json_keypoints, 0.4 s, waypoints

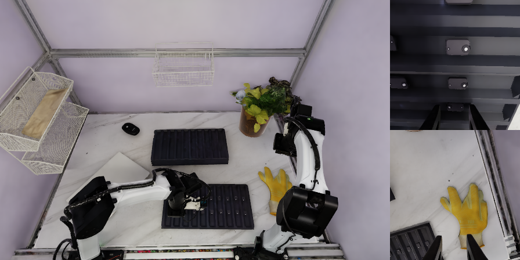R 331 -410 212, 28 -9 -96, -30 -95 0, 27. L 173 5 29, 1 0 -100, -100 3 -1, 28. Camera -121 -55 905, 63 -2 -77, -2 -100 0
{"right": {"points": [298.1, -399.4, 327.3, 338.4, -387.9, 212.4, 324.1, -432.5, 212.5]}, "left": {"points": [171.2, 5.8, 149.0, 148.7, 6.3, 28.7, 196.7, 4.7, 29.4]}}

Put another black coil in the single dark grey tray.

{"right": {"points": [298.1, -399.1, 327.4, 338.3, -387.7, 212.5, 324.1, -432.2, 212.6]}, "left": {"points": [183.6, 65.0, 208.4, 168.4, 52.1, 87.1, 221.6, 51.9, 92.2]}}
